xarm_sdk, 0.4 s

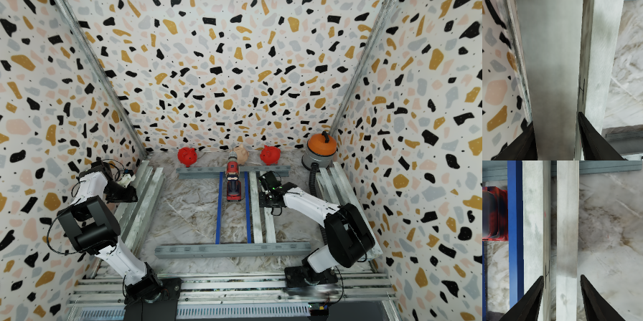R 303 -179 88, 41 6 -91, -5 -99 -9, 53. L 354 454 116, 19 -7 -98, -12 -99 5, 49. Camera -144 -22 891, 67 -5 -74, -9 -100 -1
right.set_servo_cartesian([303.0, -178.8, 87.9, -174.3, -23.8, -5.1])
right.set_gripper_position(480)
left.set_servo_cartesian([354.2, 453.5, 116.1, 177.1, -11.6, -6.5])
left.set_gripper_position(442)

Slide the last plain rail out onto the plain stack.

right.set_servo_cartesian([302.6, -179.0, 87.7, -174.3, -23.8, -5.1])
right.set_gripper_position(475)
left.set_servo_cartesian([355.8, 450.8, 193.0, 179.5, -15.3, -6.1])
left.set_gripper_position(450)
